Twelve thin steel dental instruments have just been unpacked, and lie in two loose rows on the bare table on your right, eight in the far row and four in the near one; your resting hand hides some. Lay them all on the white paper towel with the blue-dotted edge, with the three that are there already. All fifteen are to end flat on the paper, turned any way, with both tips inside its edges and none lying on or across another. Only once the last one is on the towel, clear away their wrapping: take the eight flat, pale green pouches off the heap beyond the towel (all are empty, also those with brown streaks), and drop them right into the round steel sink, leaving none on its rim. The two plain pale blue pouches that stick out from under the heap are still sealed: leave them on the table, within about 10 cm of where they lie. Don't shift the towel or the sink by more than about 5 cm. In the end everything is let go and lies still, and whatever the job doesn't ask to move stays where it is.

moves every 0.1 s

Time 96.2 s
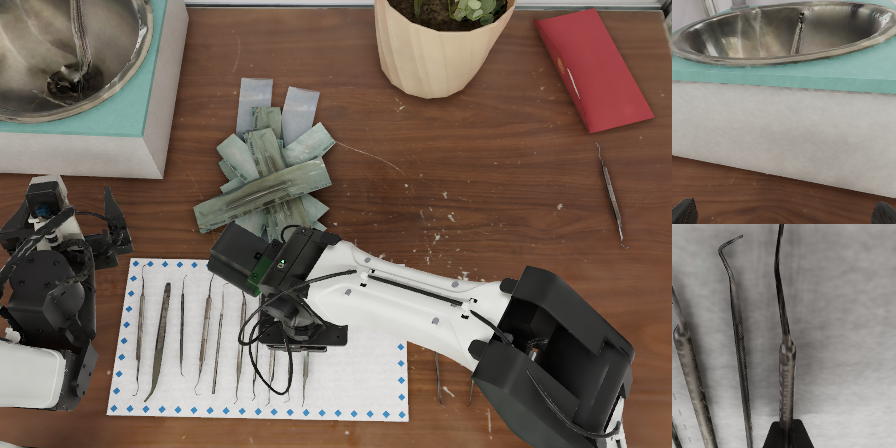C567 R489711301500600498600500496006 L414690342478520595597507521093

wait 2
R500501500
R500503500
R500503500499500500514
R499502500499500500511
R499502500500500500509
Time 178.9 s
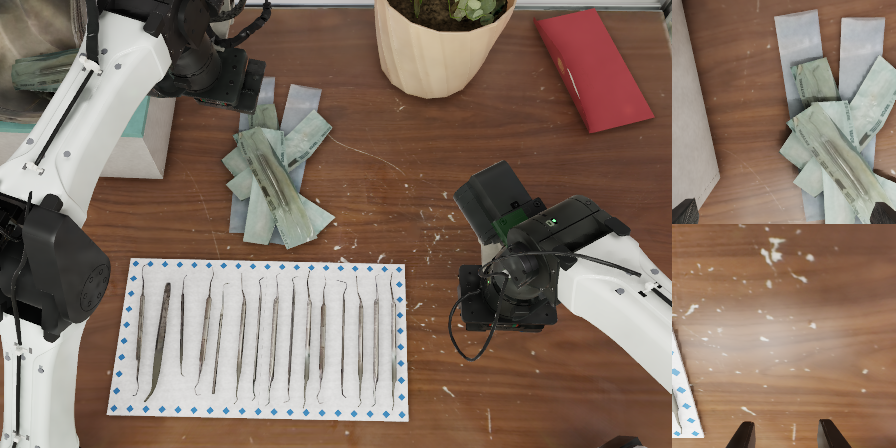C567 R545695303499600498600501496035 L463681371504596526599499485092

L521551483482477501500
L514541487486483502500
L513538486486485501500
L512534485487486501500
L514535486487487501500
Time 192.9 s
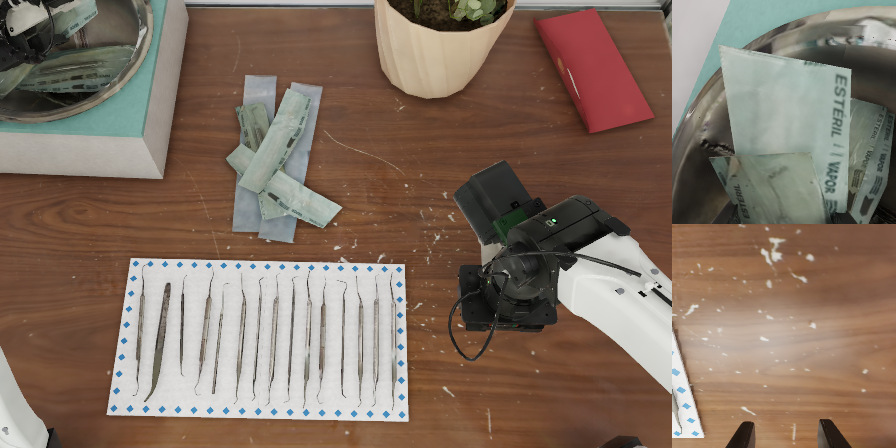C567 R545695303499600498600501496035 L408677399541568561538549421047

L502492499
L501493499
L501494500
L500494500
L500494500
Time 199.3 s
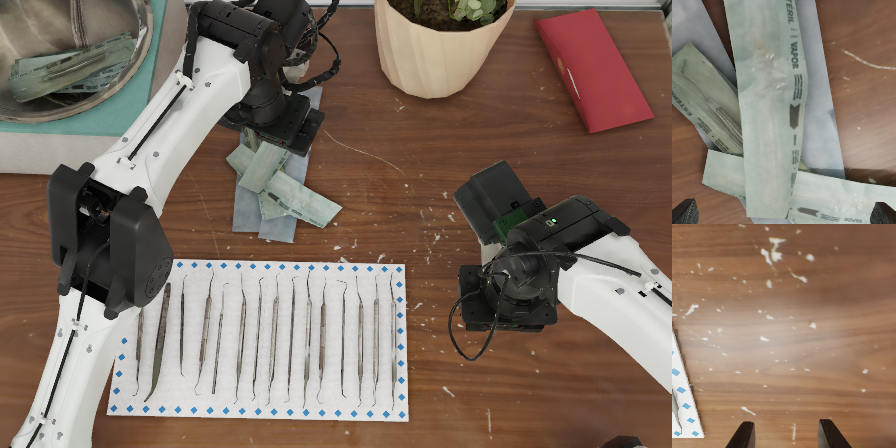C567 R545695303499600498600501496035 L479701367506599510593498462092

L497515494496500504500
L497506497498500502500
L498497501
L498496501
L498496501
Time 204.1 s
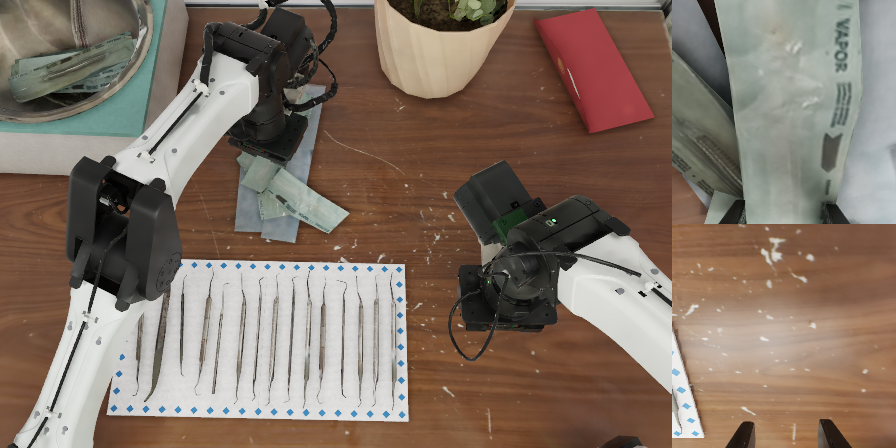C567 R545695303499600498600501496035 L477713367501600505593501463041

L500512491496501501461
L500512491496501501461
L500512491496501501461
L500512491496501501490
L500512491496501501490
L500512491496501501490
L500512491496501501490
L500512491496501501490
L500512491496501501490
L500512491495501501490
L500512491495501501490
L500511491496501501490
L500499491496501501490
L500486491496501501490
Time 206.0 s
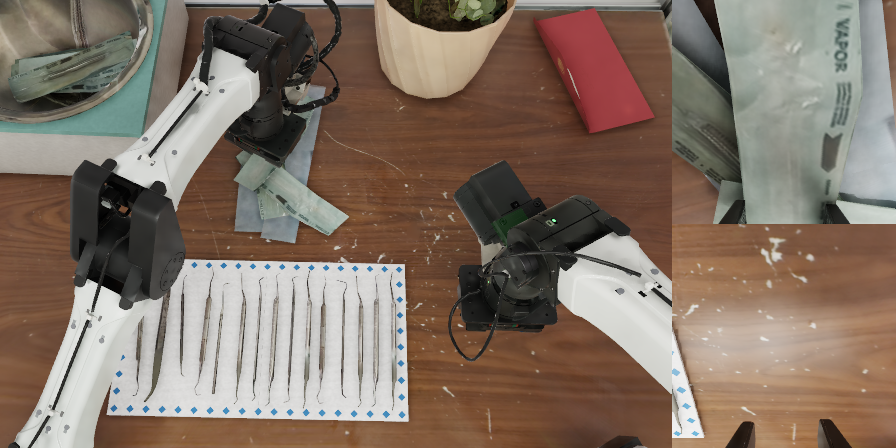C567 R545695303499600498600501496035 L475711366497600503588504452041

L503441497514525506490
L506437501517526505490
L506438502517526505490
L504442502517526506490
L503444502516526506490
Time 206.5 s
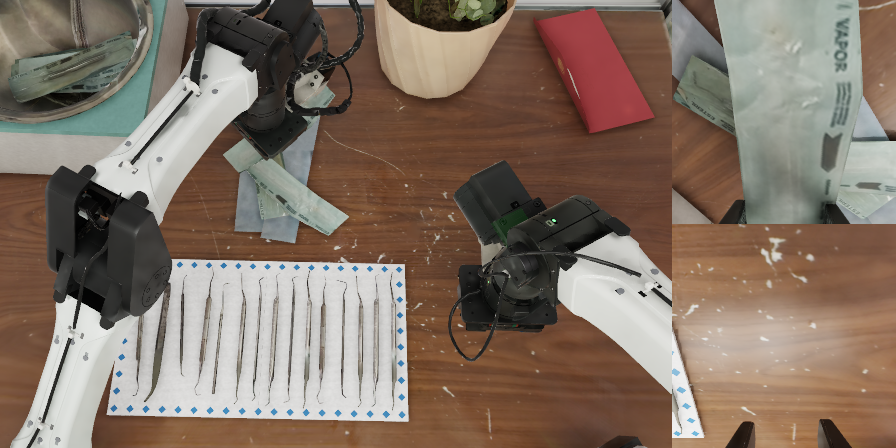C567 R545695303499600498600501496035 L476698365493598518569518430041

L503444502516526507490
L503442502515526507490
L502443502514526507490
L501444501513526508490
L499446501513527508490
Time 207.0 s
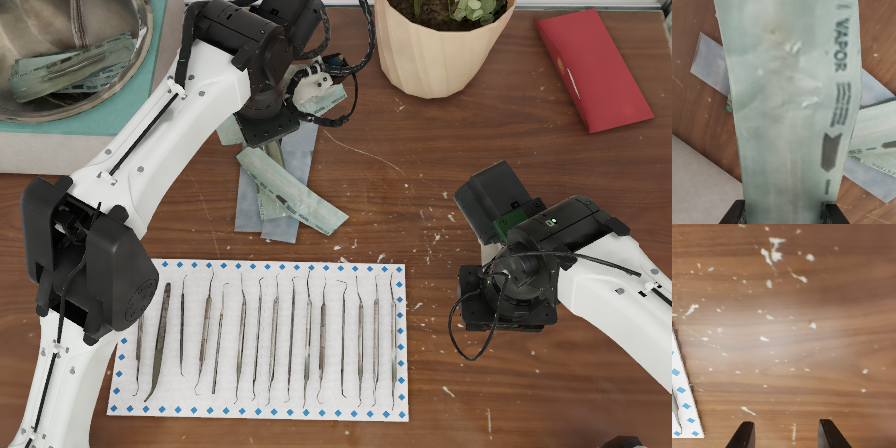C567 R545695303499600498600501496035 L475687367490595530542531415041

L498447501512527508490
L497449503513527507490
L496451504514527506490
L490452508514524503490
L485449514515520500490
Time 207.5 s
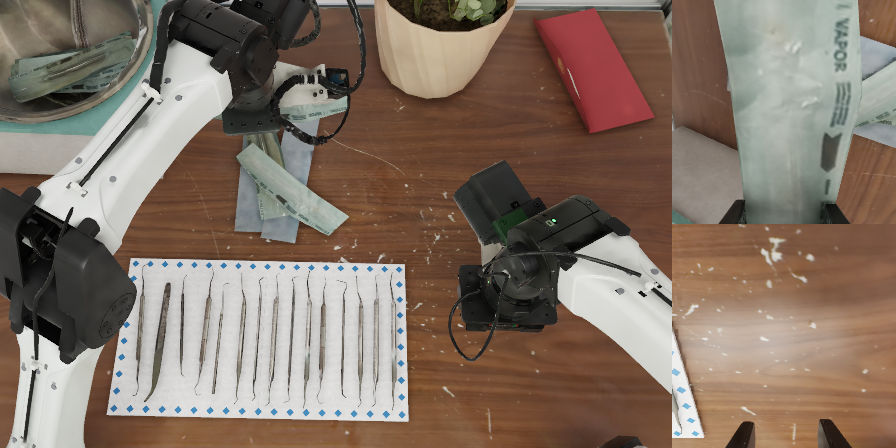C567 R545695303499600498600501496035 L472679368493591540510541409041

L477451523515515496490
L473456525513512493490
L473464525511510492490
L475470524511510491490
L478472522511510491490
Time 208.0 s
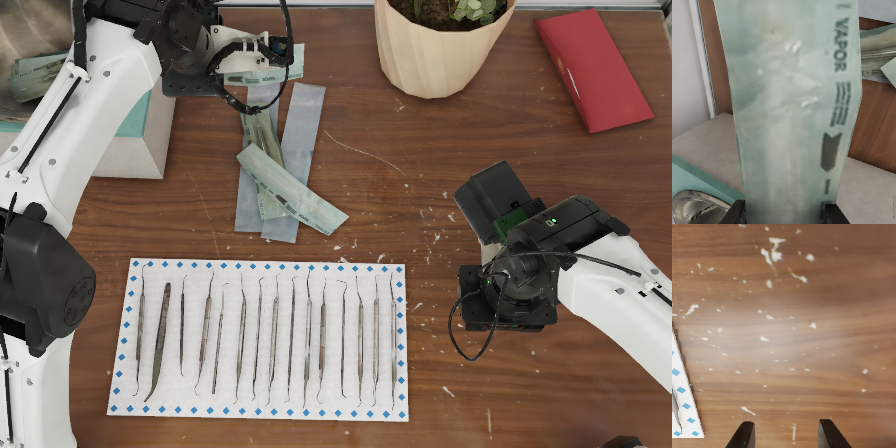C567 R545695303499600498600501496035 L457675379499588547503547412041

L479473522511510491490
L480469524512509491490
L480470525512509491490
L479473524511509491490
L478476524511510491490
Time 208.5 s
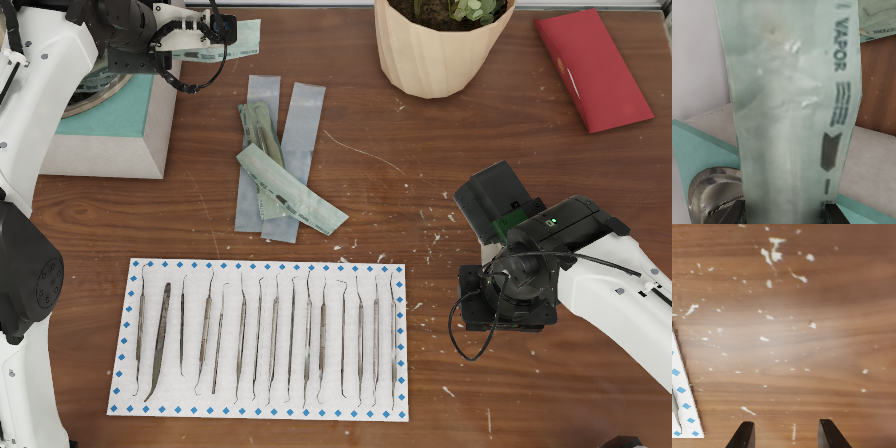C567 R545695303499600498600501496035 L443673388508584553501553415041

L476482521510507489490
L475486517508504486490
L475488512508502484490
L474491508507501483490
L474493504506501483490
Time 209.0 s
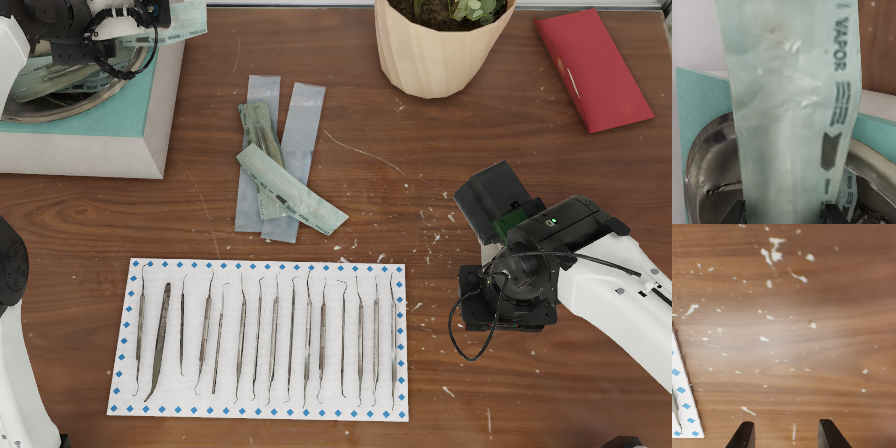C567 R545695303499600498600501496035 L426675394517581557511556418041

L475487505507501483490
L475484505508500483490
L475485505508500483490
L475490504507500483490
L474492504506500483490
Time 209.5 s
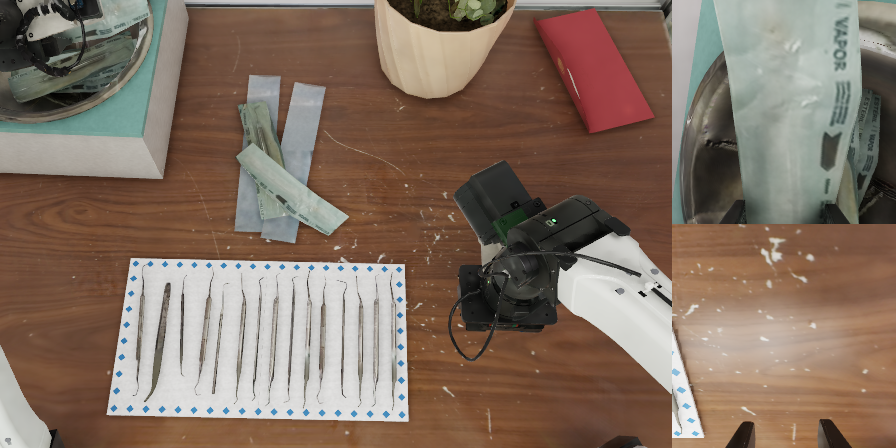C567 R545695303499600498600501496035 L409675395526574562524557421041

L488491503505501487490
L491491503505501487490
L493486504506502487490
L492484505506501487490
L494483504505501490490
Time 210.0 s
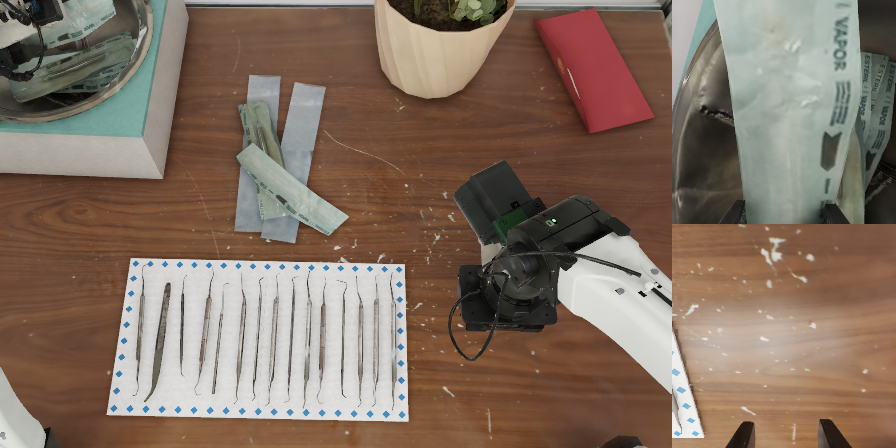C567 R545695303499600498600501496035 L399679396533571563532554422041

L495481504506500491490
L500478504506501492490
L500478504506501491490
L498480504505501492490
L498481504505500492490
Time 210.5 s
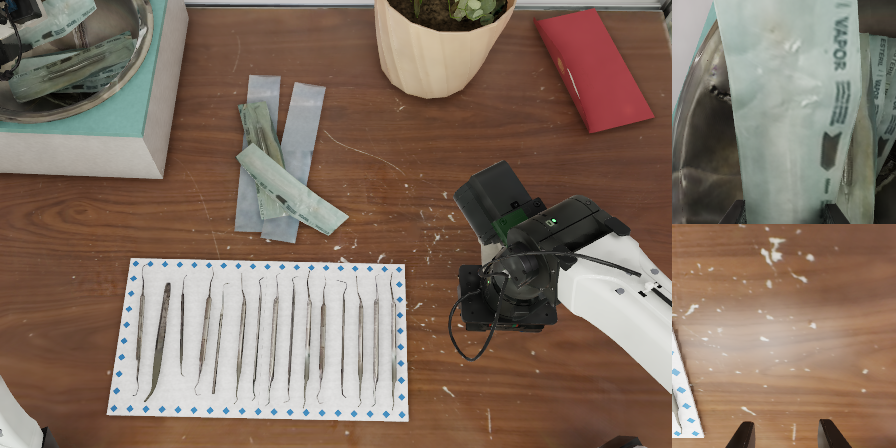C567 R545695303499600498600501496035 L395679396536568565536554424041

L500481503505500493490
L501481502504501493490
L501481503505501493490
L503482503504501494490
L506482501504501494490
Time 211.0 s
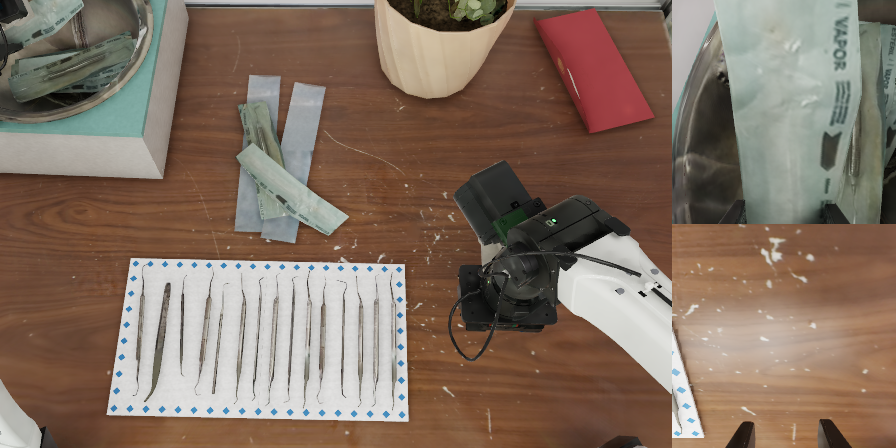C567 R545695303499600498600501496035 L392680397537566566539553425041

L508481502504501495490
L509480502504502495490
L508481502504501496490
L508481502504501496490
L507482502503501497490
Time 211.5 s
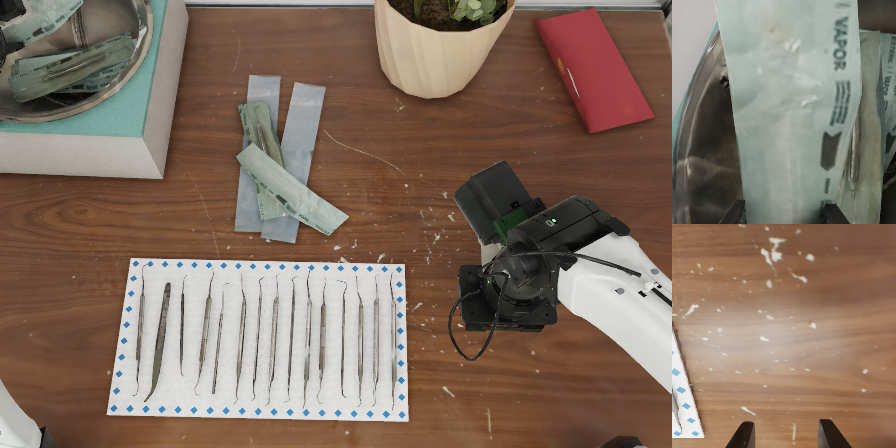C567 R545695303499600498600501496035 L392679397539564566541552425041

L506483501503501498490
L504485501503501499490
L504491499
L503493499
L502493499
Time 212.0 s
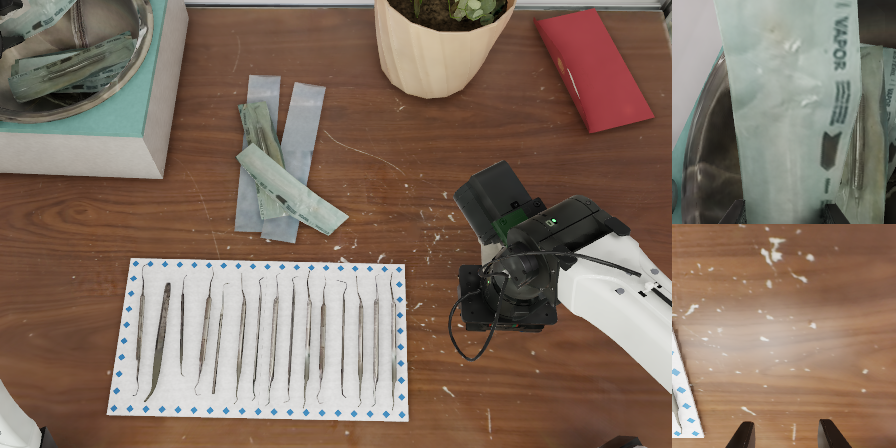C567 R545695303499600498600501496035 L393676397541562567541553426041

L500494499
L500494499
L500495499
L500498499
hold
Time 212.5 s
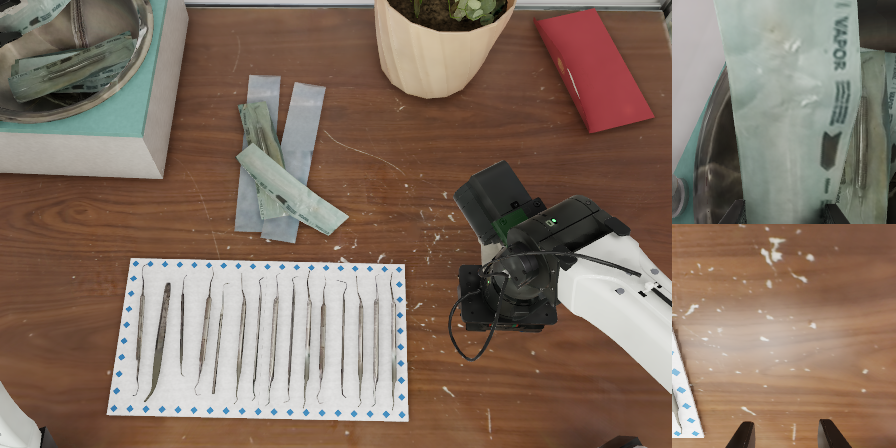C567 R545695303499600498600501496035 L393674397540562568541554426041

L500503499
L500504499
L500504499
L499503500
hold
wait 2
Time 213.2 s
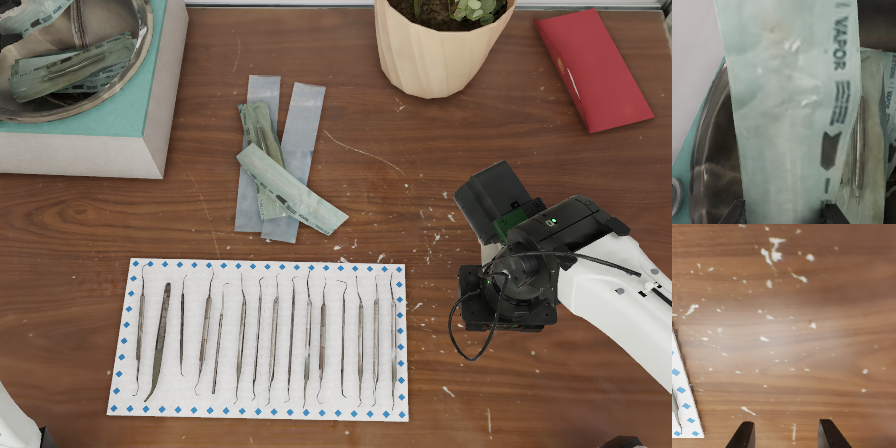C567 R545695303499600498600501496035 L393675397541562567541553426041

L500500501500500501539
L500500501500500501539
L499500500500500501533
hold
hold
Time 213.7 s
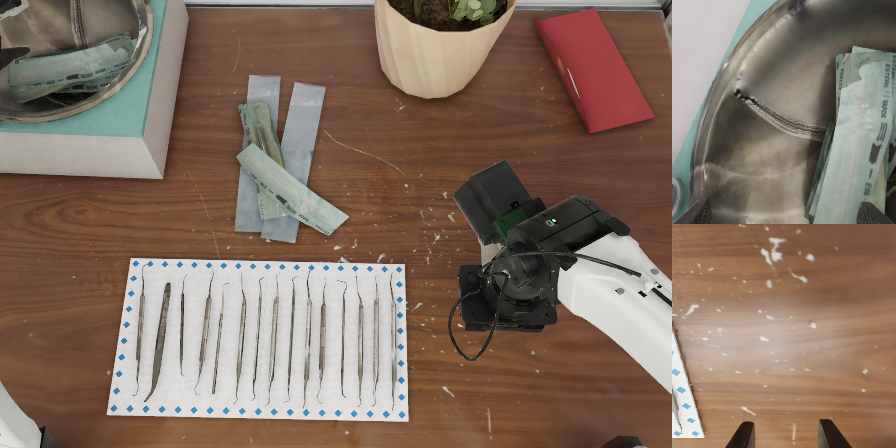C567 R545695303499600498600501496035 L393675397541562567541553426078

hold
hold
L510498496498502503500
L520496491497505505500
L532492486496507507500
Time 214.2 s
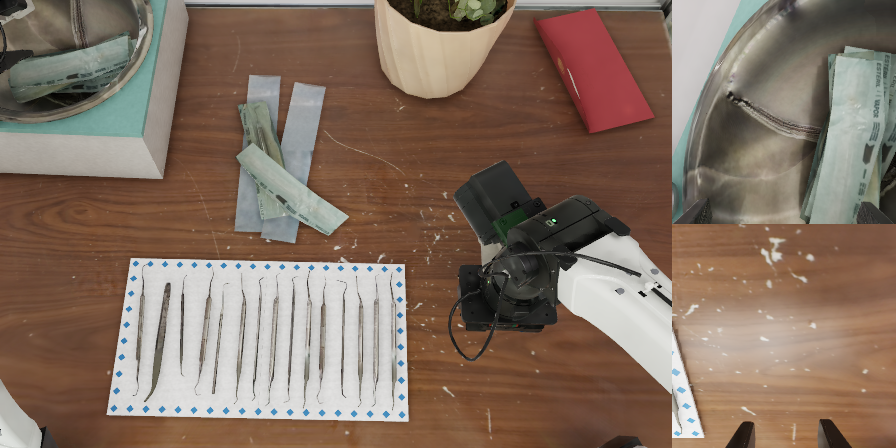C567 R545695303499600498600501496035 L396675396540564565538553424078

L539488482495509508500
L541490479494509508505
L538496477492509509505
L536502476491508509500
L535504476490508509500
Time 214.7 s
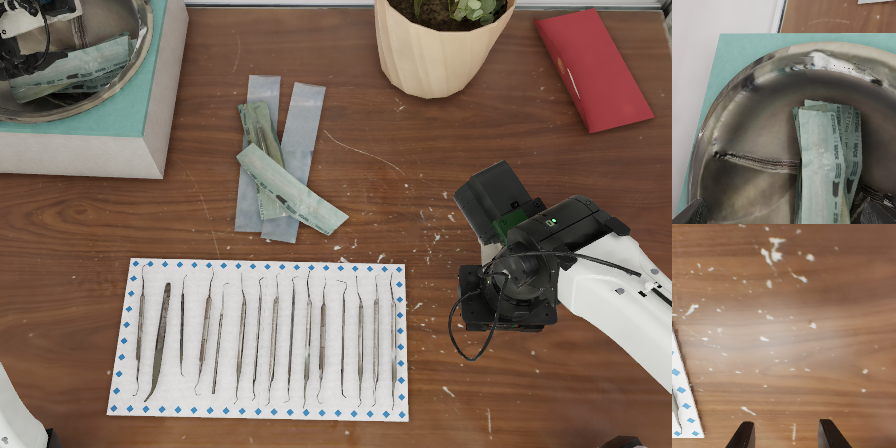C567 R545695303499600498600501496035 L412668390541571558521554419082

L536503475490508509500
L536501475490508509500
L535497476491508509505
L535494477492508510505
L534493477492508510500
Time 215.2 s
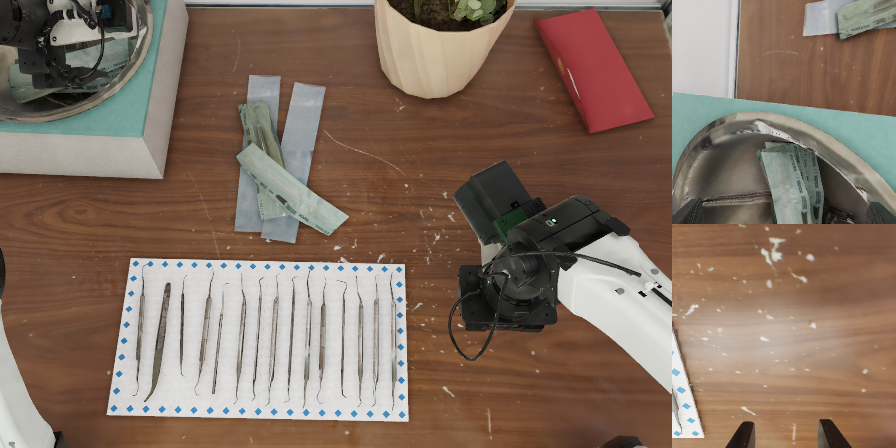C567 R545695303499600498600501496035 L428667383539580545505547412087

L534494476492508510500
L534497475492509511500
L533503475492509511500
L533508475493509511505
L533511476493509512505
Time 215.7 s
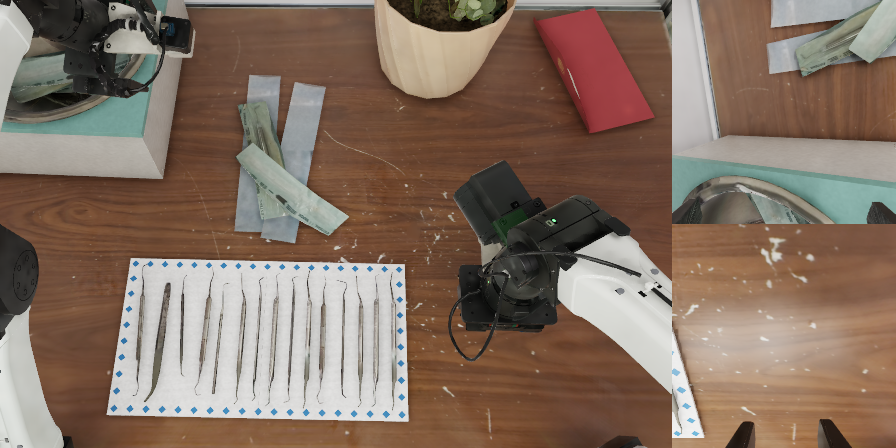C567 R545695303499600498600501496035 L445666376534587536487542410090

L531513477493509512500
L531515477493509512500
L529518479493508511500
L528522481493508511500
L526528483492508511500
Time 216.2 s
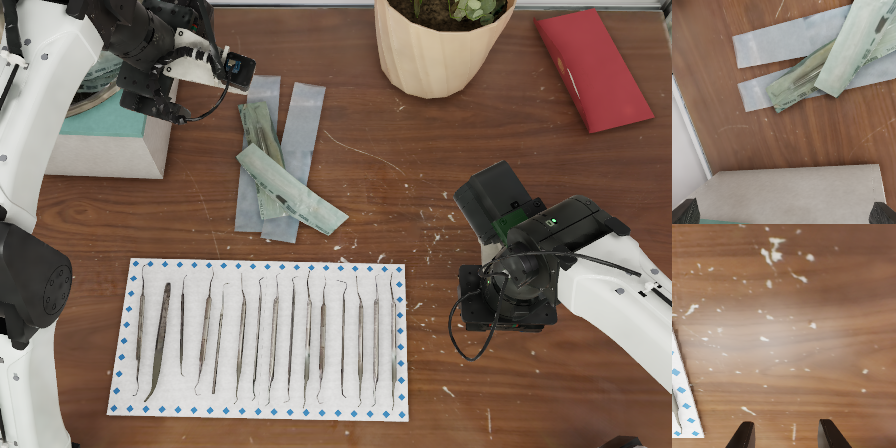C567 R545695303499600498600501496035 L459668368528592528470536412091

L525534484491508512500
L524542485489508512500
L523548486488508513500
L521550486488508513500
L519550486489508513500
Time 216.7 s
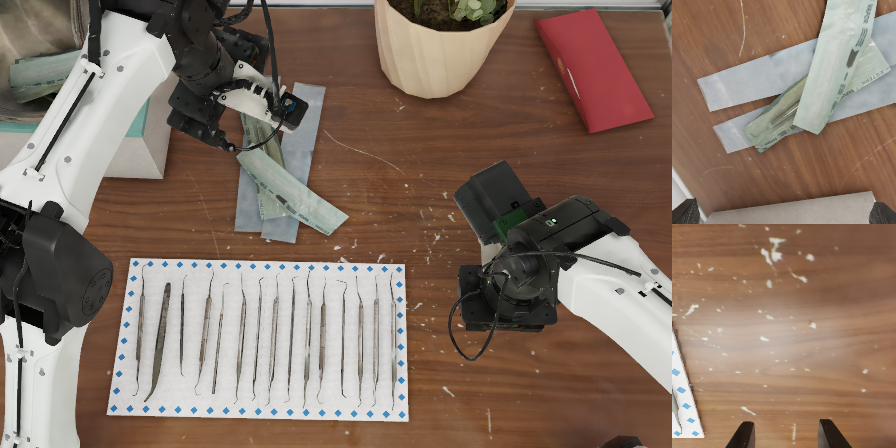C567 R545695303499600498600501496035 L471679363519596518456525414091

L518549486489508513500
L518549486488508513500
L510539489490505510500
L507538488490505510500
L505535486491504510500
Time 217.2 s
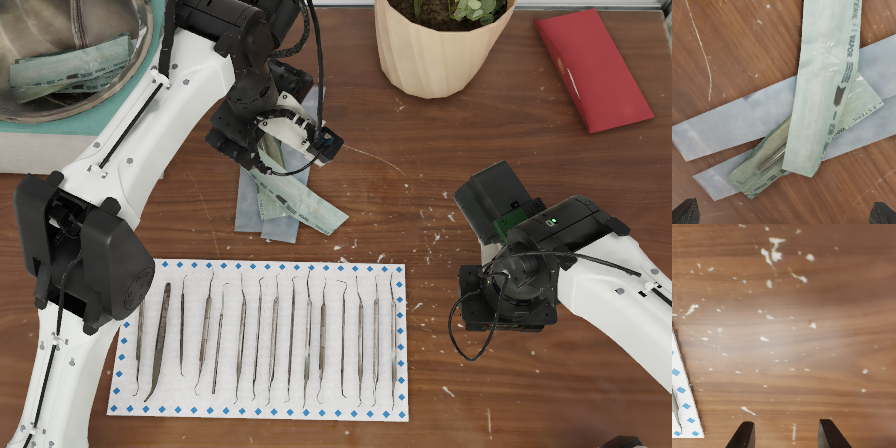C567 R545695303499600498600501496035 L479689360511599511446515417091

L507536487491505510500
L504533488491504509500
L504531488492503508500
L501528489492503507500
L500526490493502507500
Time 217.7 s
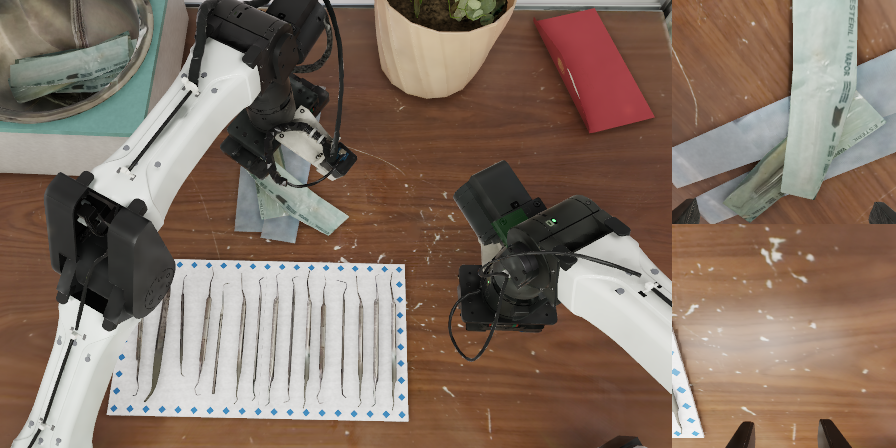C567 R545695303499600498600501496035 L483694358507599508442510419091

L501527490492502507500
L500528489492502507500
L500527489492502507500
L499527488492502507500
L499526489493502507500
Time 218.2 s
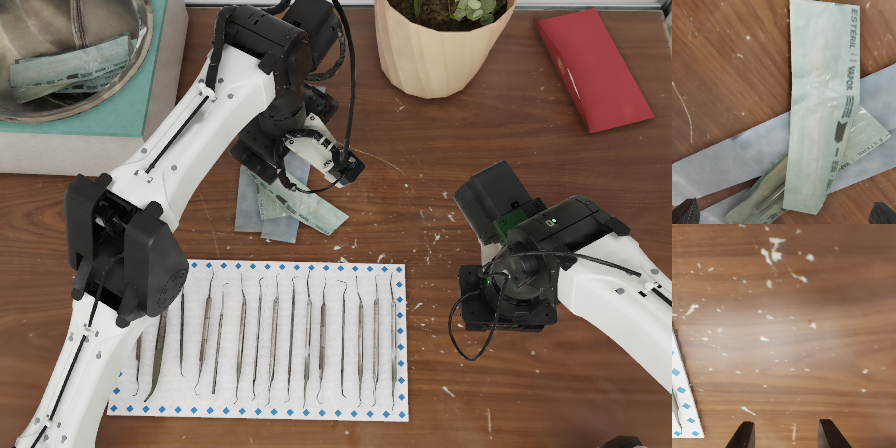C567 R545695303499600498600501496035 L485698357504600506440507421091

L498524489493502506500
L496521490493501506500
L495520491493501505500
L494520492493501505500
L494520491493501505500
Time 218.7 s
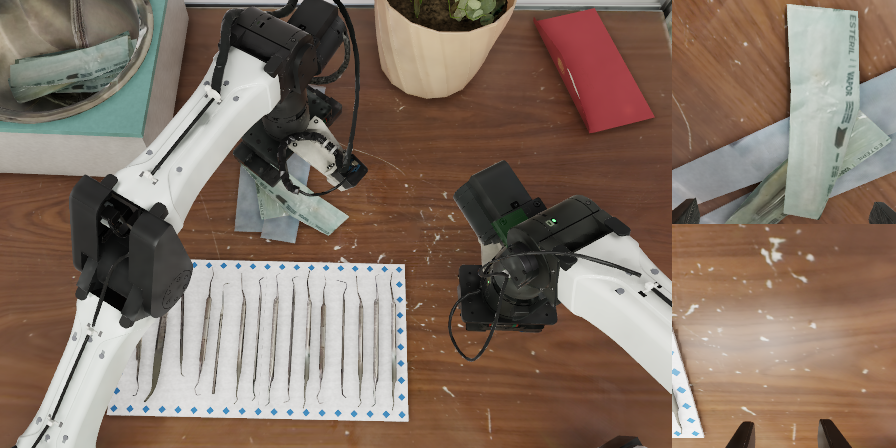C567 R545695303499600498600501496035 L486698357503600505439506421091

L494520491494501505500
L495518492494500504500
L496512494496500503500
L498507496498500502500
L499502498
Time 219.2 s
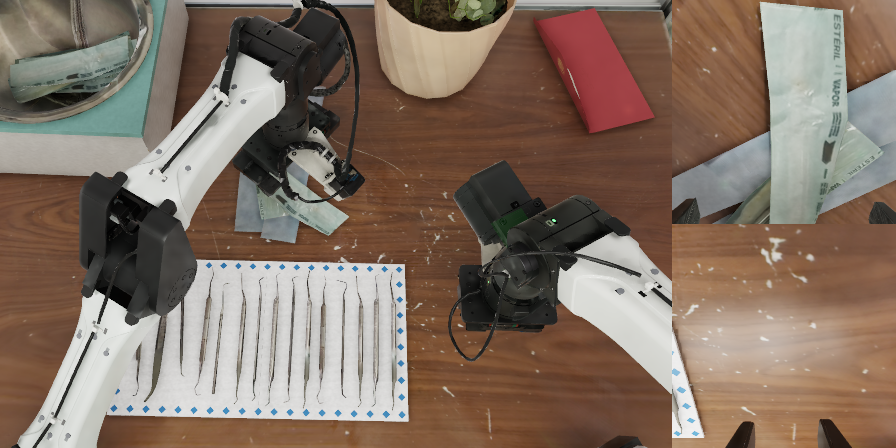C567 R545695303499600498600501496035 L484703355499600500438500421091

hold
hold
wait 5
L498510500499500500500
L496519500498500501500
L496519502
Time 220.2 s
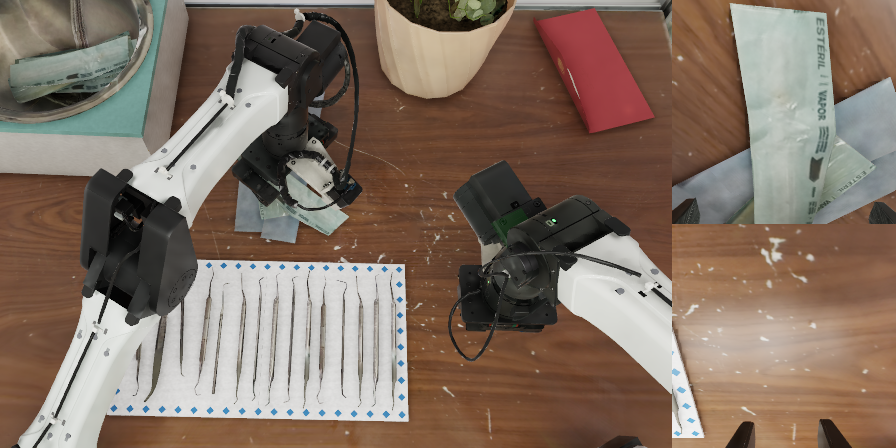C567 R545695303499600498600501496035 L483708353496600496438495421091

L499514507501500499500
L501513509
L501510508
L500513506
L500512506
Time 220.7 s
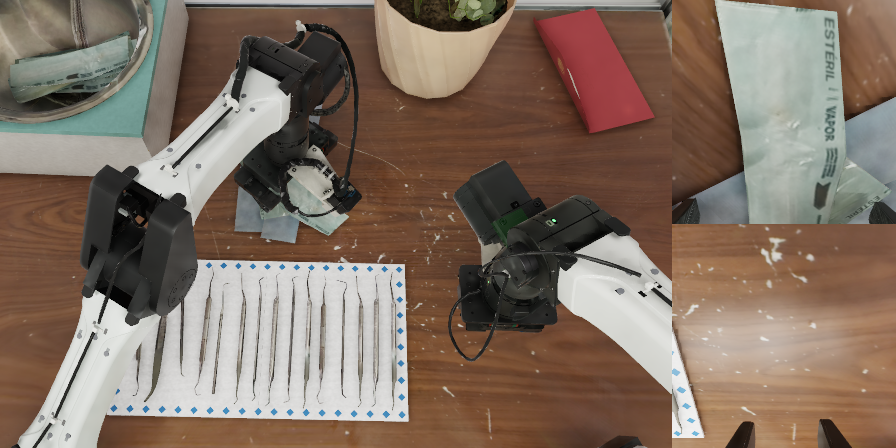C567 R545695303499600498600501496035 L483712353496600496438494422091

L500511507
L500509507
L501510507
L501513507
L500514507
